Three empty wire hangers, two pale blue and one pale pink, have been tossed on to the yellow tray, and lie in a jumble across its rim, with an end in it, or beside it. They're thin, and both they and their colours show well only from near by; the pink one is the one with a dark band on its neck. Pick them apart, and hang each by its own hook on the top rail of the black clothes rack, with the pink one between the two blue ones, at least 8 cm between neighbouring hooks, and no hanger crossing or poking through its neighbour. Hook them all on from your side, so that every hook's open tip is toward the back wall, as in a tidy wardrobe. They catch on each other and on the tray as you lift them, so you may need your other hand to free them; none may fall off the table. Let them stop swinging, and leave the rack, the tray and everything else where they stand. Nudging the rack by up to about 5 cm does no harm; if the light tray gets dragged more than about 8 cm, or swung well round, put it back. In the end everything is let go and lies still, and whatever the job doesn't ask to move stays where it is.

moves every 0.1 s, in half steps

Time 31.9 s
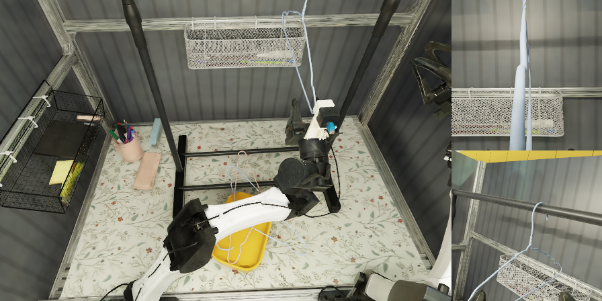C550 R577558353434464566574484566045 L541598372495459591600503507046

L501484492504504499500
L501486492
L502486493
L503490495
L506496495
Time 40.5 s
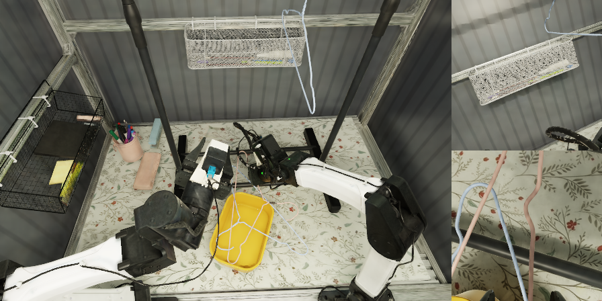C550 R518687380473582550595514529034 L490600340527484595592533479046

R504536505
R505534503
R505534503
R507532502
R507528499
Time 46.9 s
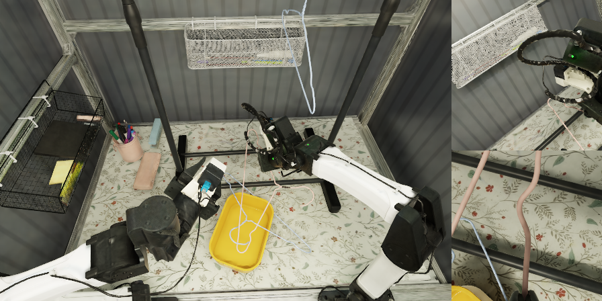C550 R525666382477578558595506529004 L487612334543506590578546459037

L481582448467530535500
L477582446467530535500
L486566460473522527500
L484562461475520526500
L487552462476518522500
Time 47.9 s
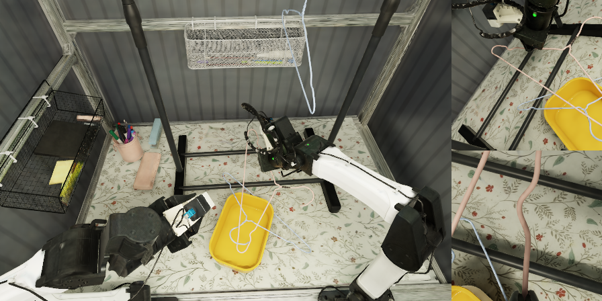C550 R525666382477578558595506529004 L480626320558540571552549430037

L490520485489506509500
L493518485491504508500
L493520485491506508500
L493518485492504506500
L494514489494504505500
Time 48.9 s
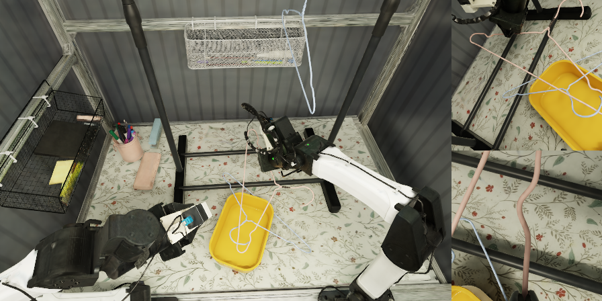C550 R525666382477578558595506529004 L478630316560549564544547423037

hold
R502498496507500496497
R505496493513500494497
R507494487519500492497
R509476485526500494497
R513462497527500499497
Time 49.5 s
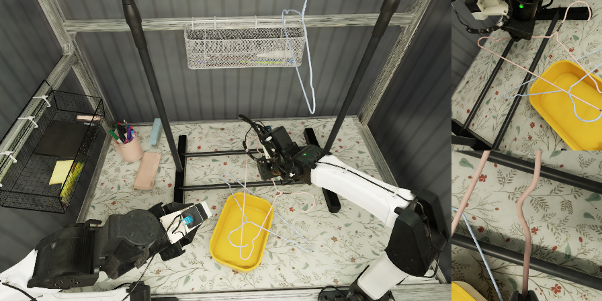C550 R526670379481577561595499530004 L478630317559549564544547424037

R516458507523500502497
R532468523515502506497
R545480530508502506497
R555486533504502507497
R552484530502500509497
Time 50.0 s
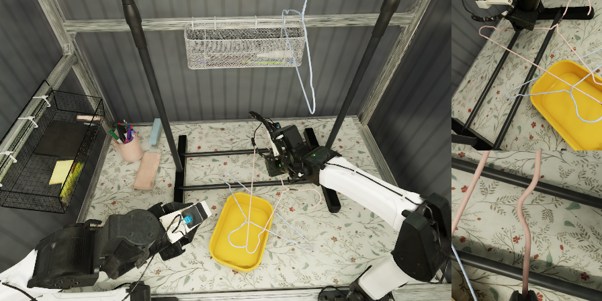C550 R533670383483574565596498527004 L477630317559548565545547424037

R537480524502496512497
R528474518503494513497
R522464521501494517497
R519456523500494518497
R517446530496494521497
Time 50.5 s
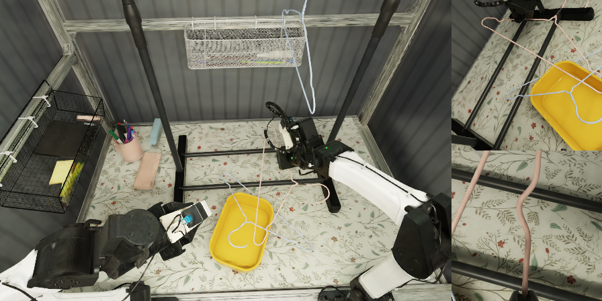C550 R541668388479574564596505526004 L478630317559548565545547424037

R513440535493494523497
R507458528490494519497
R503482516487494513497
R498496504485492510497
R498494504486494509497
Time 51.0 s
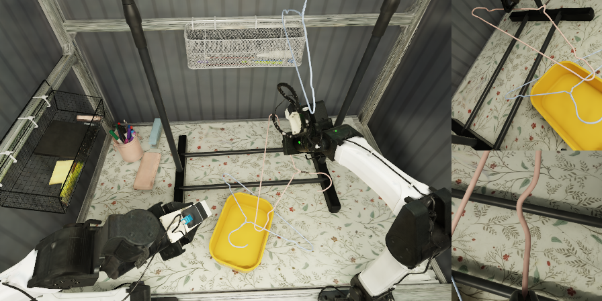C550 R543662394472574561596515526004 L478630317559548565545547424037

R502486509489496509497
R504484507491496508497
R503488503494496508497
R502492499497496505497
R499494496495498504497
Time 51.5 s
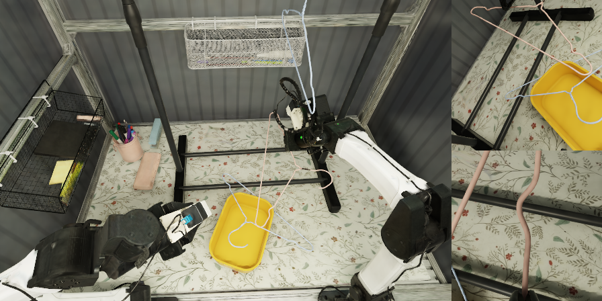C550 R543661396470576558595518526004 L478630317559548565545547424037

R499492498
R499492498
R500492500
R500494500
hold
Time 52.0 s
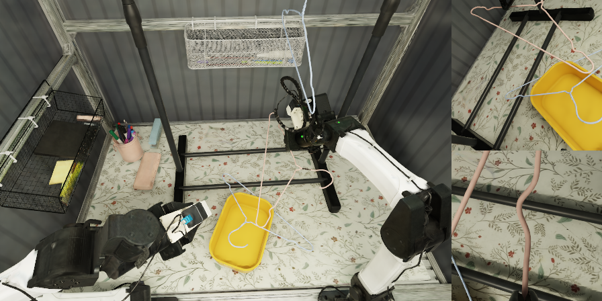C550 R543661395469576556595519526004 L478630317559548565545547424037

hold
hold
hold
hold
R491500508506492498497 L499496506502492496500
R481498515511484494497 L500492513502484493500
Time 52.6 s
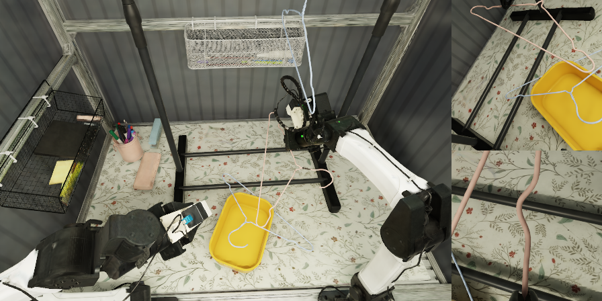C550 R543660395468576556594519527004 L478630317559548565546547425037

R464494529519472492497 L501484523504470486500
R450488540525462490497 L500478531506460479500
R445476550532454492497 L502474532510452474500
R440464554535448495497 L502472532513448471500
R445454555537446498497 L513474526514446470500
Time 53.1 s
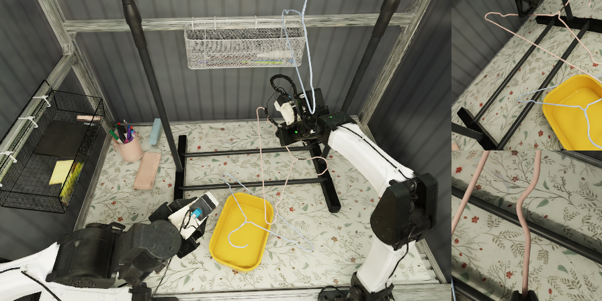C550 R536659404459571557587511549004 L481628320548540578564545437037

R452446555541448500497 L519478523517444470500
R461444547542450502497 L523482522520442471500
R472444541542450502497 L520480522523442468500
R472444528545452502497 L502476519518456472500
R468446518545452502497 L487470513514472476500
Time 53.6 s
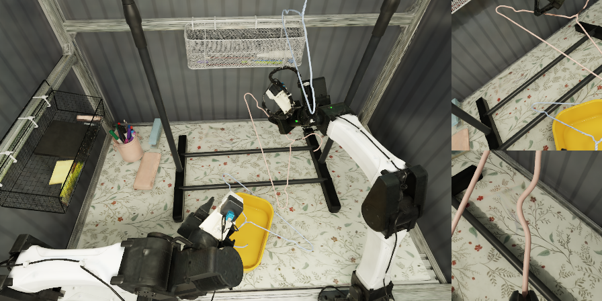C550 R530651413442558557569498572004 L491630323528529592581544462037

R463452499547452501497 L474462509509484480500
R460454489547452501497 L477466506507490487500
R458460477547452501497 L483472504505494491500
R458466462547454501497 L484476503505494493500
R459462446548456502497 L486482501505496496500
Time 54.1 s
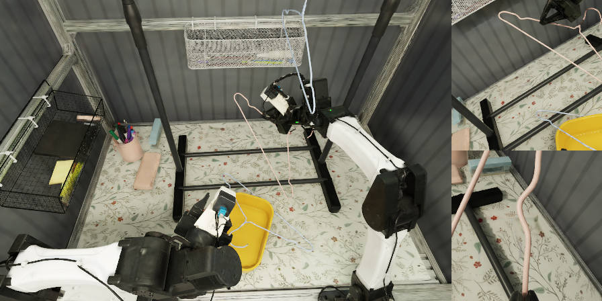C550 R524648411427546551548481586004 L489627323525524594587538467037

R459448433552456504497 L488490502
R460428422559456509497 L493498501
R456420412560456510497
R455424400560458513497 L500504500
R457428396558458514497
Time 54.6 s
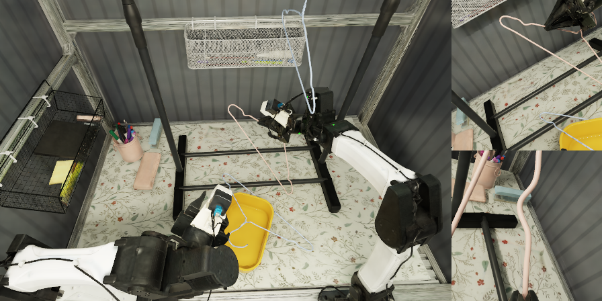C550 R520643400416532544531461587004 L487626324524522594587538469037

R467442418546468512497
R476440419544472513497
R481442413544472513497
R482452411539474512497
R483444406543472514497
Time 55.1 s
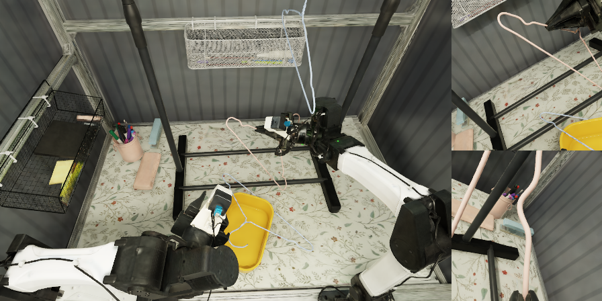C550 R516635385407516534519443580004 L487626324524523594587538469037

R486442403545472517497
R489454414540476514497
R490452415544476513497
R489452414550474514497
R486458416554472513497
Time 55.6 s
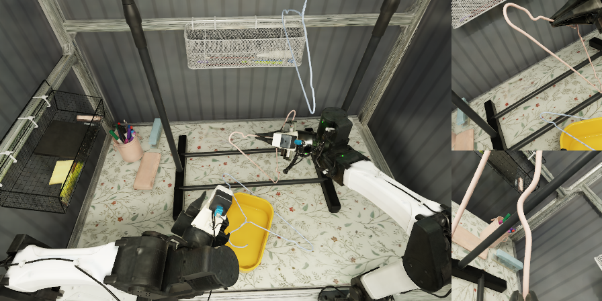C550 R514629374403503524515430569004 L487626324524523594587539469037

R482460421557470513497
R479464437559472512497
R478470448560474510497
R472484466560476508497
R466500484558476504497
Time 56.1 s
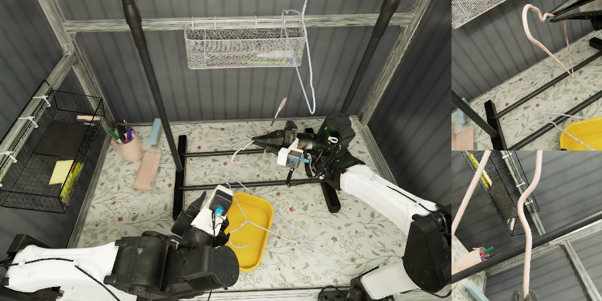C550 R511623364400492506510411545004 L487626324524523594587539469037

R458510503556478506497
R458504508555480507497
R466500502548486508497
R473498499539488507497
R477498498533492506497
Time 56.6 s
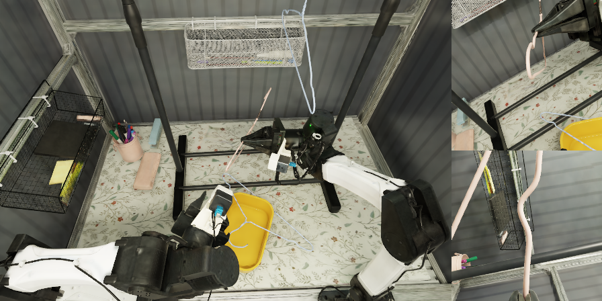C550 R504627367401490491508402520004 L487626324524523594587539469037

R478500502528492506497
R478506502521494504497
R480506501518494503497
R480506501518496503497
R480504501517496505497
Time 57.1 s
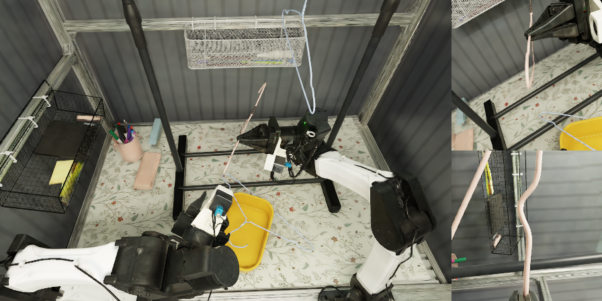C550 R502628369401490486509401508004 L487626323524523594587539468037

R480506501515496503497
R485504497510498502497
R488500494507498502497
R491498492
R491498495
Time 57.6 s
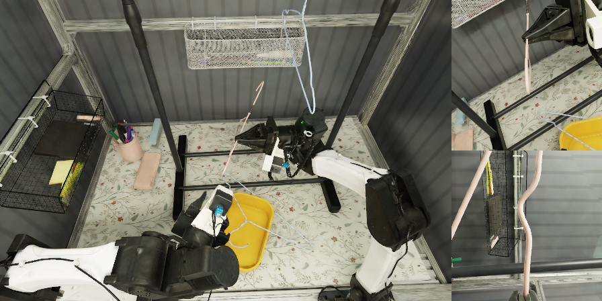C550 R501629370402490484509401504004 L487626323524523594587539468037

R491500495
R491500495
R492500496
R494500499
hold
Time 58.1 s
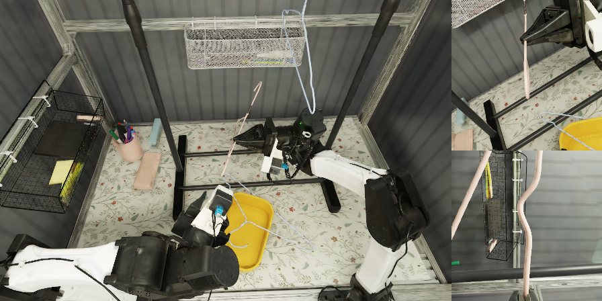C550 R500629369402490483510400503004 L488626323524523594587539468037

R498500504
R498500504
R500500503
hold
hold
hold
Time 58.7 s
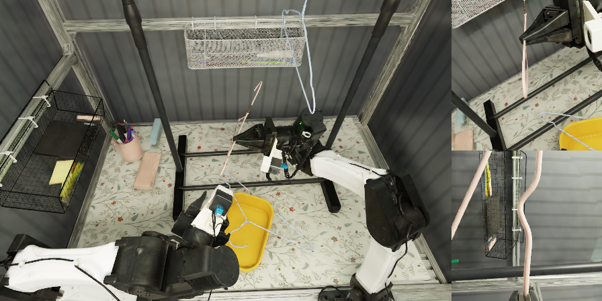C550 R500629369402490484510401503004 L488626323524523594587539468037

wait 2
L504504517499500498500
L508506538
L512510560497498497500
L517504566498500494500
L524496548498504491500
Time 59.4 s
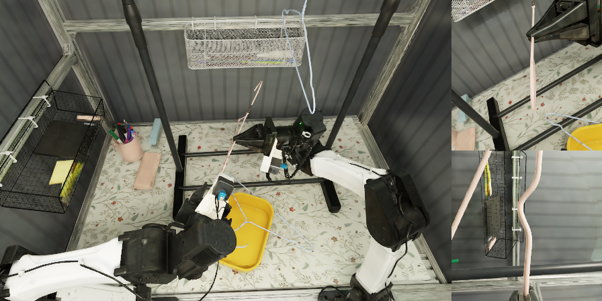C550 R500629369402490484510401503004 L488629333520525595588538472037

L527496540499508493500
L526498535501508494500
L522504539502506496500
L519502526500506497500
L518500522500506497500
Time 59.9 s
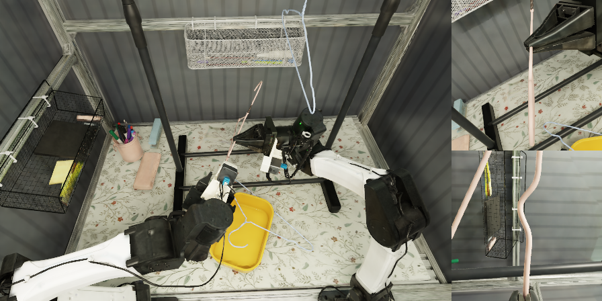C550 R500629369402490484510401503004 L490630340521525594588537470037

L517496517502504496500
L512498521
L511500520
L509502521
L510502518
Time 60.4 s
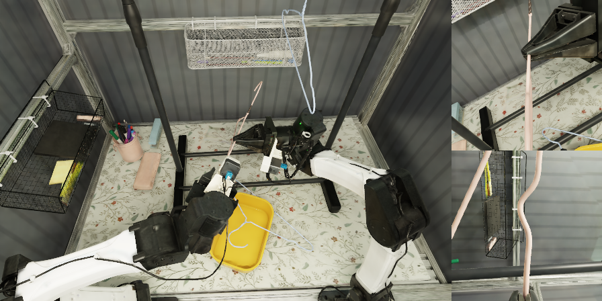C550 R500629369402490484510401503004 L492630343522525594588537470037

L510502515
L509500511
L506498508
L504498505
L503498503
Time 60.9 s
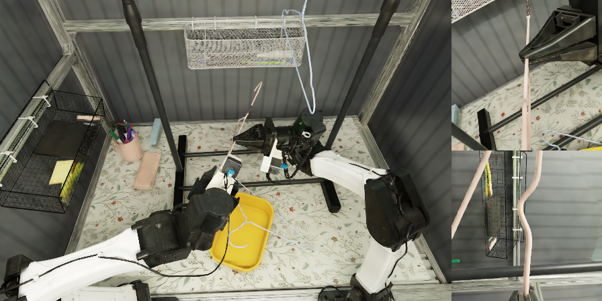C550 R500629369402490484510401503004 L492631345522525594588537470037

hold
hold
hold
hold
L500500500499502498464
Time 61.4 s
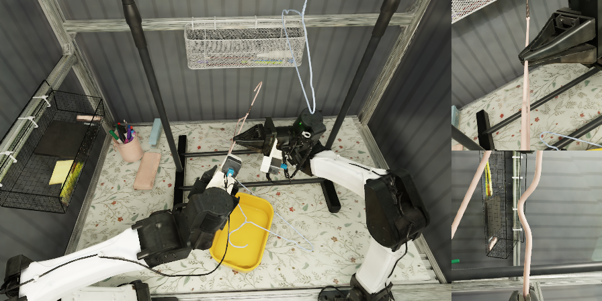C550 R500629369402490484510401503004 L493631345523524594588536469026

L500500500499500498464
L500500500500500500486
hold
hold
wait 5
R500500500500500500540
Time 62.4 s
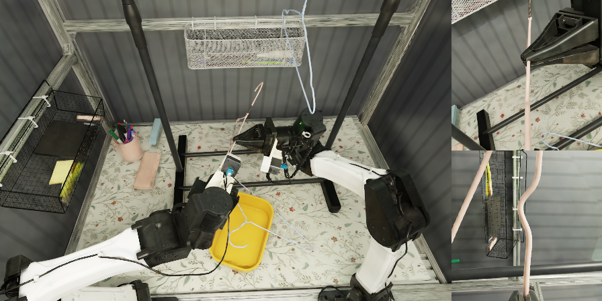C550 R500629369402490484510401503010 L493631345523524594588536470004

R500500500500500500540
R500500500500500500530
hold
hold
hold
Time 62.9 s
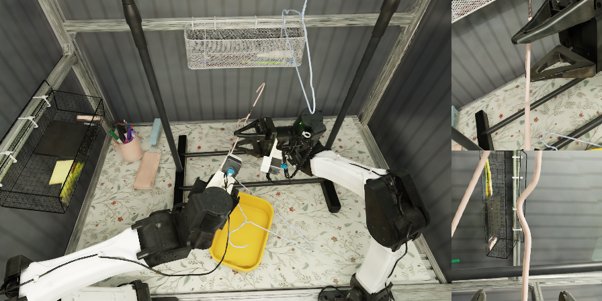C550 R500629369402490484510401503045 L493631345523524594588536469004

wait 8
R510500502
R521502504
R538504505
R552506507
R565498507500500500500 L501486507505496496497
R569490503498498501500 L503476513510492490497
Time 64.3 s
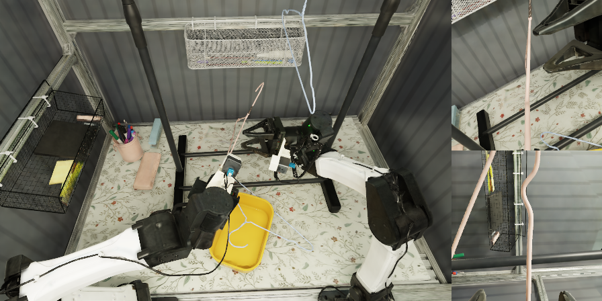C550 R507630371402489486510401506045 L493631345522524595588536470004

R572482503486500501500 L508452519519484482497
R573478505476504502500 L512430524527478473497
R573476507464510501500 L518414522533474468497
R570472507457514501500 L522402518535474461497
R571460502454516501500 L528390503536474458497
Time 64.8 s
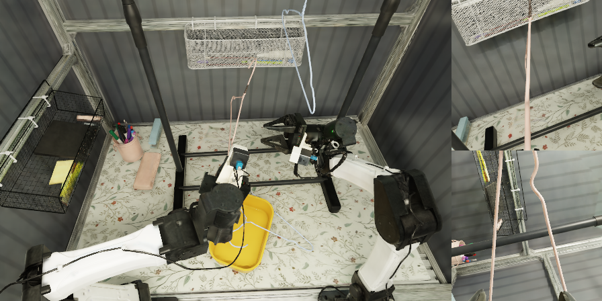C550 R521627374401487494512403523045 L497624350511508599594530487004

R572452500454518504500 L532382492536476453497
R572456503454518504500 L537382475533480458497
R570466507451518504500 L538390464529486463497
R559476512457516504500 L530404460523490471497
R563474508455516505500 L521404452524498485497
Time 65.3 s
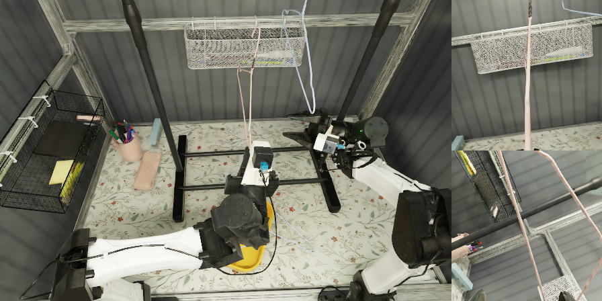C550 R534619373401486508516411542045 L509610345501490599599516500004

R569470506454520507500 L514402447529502497497
R559474503459518507500 L506414454525504503497
R558468499462518510500 L487406462527504496497
R558468499459518513500 L469398468532504489497
R552476504463518512500 L471402474531506488497
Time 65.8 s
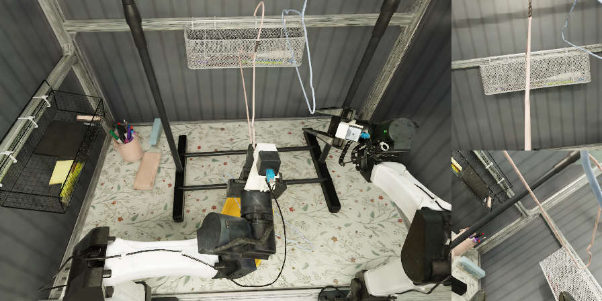C550 R544613372403486520523421557045 L509600338501480598599514502004

R550472501463518515500 L476402499530502486497
R546468496464516516500 L481400524527498486497
R546470499465516518500 L487402534526498487497
R547458495462518523500 L499430527522500495497
R546448493456518528500 L516458510518506503497
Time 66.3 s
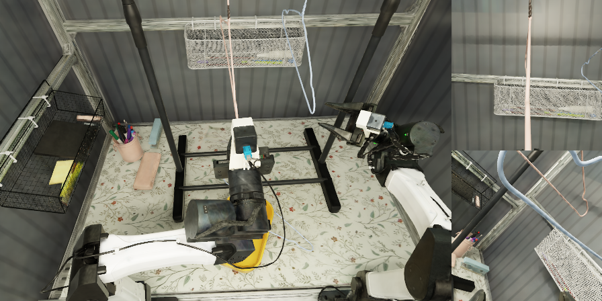C550 R553607370407483532534434567045 L501586342492472596600499508004

R543430486455516534500 L528474500516508510497
R537418485455512537500 L527476499514508511497
R524410485464506535500 L524474498513508510497
R517402483471504534500 L522474498513506510497
R510402481477502532500 L517476499512506506497
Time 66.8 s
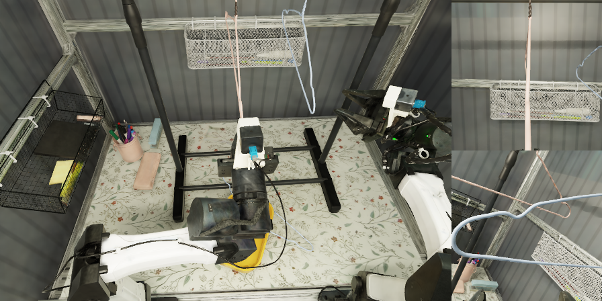C550 R558593365412476541547458577045 L503585342494470595600501506004

R504402476480500529500 L512480498511504504497
R498400476483496527500 L507488499507504502497
R495408478483494524500 L502492499
R494432487487494519500
R492444491485494517500 L496498501
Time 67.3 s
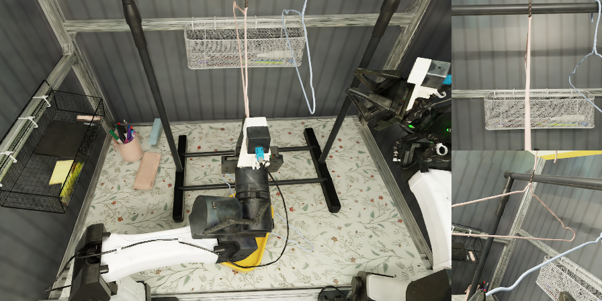C550 R556575359414467540549471582045 L506583342498466594600504504004

R493454495487496516500 L494498499
R493454495489496514500 L494498499
R495458497492498512500 L494500499
R496462498493498511500 L494500499
R497468500495498509500 L494500499
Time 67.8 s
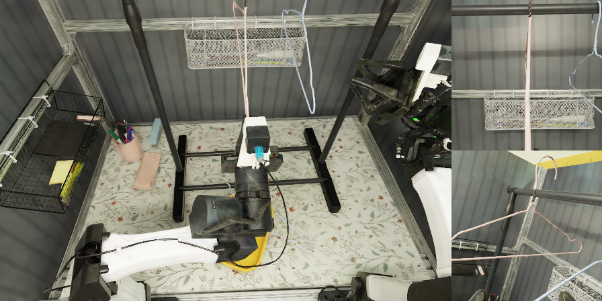C550 R554568357415464538547477585045 L506583342498466594600504504004

R498474504495498509500 L494500499
R499476506494500508500 L494500499
R498476507494500508500 L494500499
R499476506495500507500 L494500499
R502482509495500507500 L496500498
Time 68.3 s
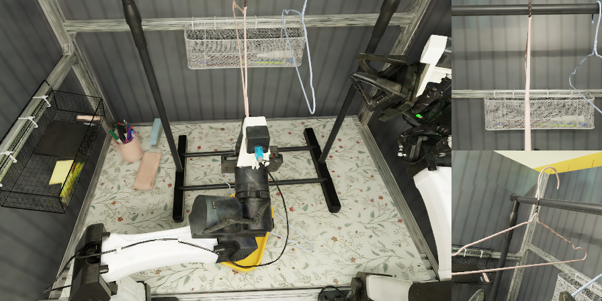C550 R553565355415463537546479586045 L506583342498466594600503504004

R504488512497502505500 L497500500
R503492513497502505500
R503492513
R503492510
R504492512
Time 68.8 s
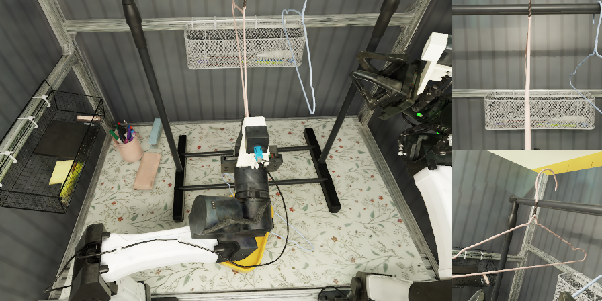C550 R553564356415462537546481587045 L505583342497466594600503504004

R503494510
R502496506
hold
hold
hold
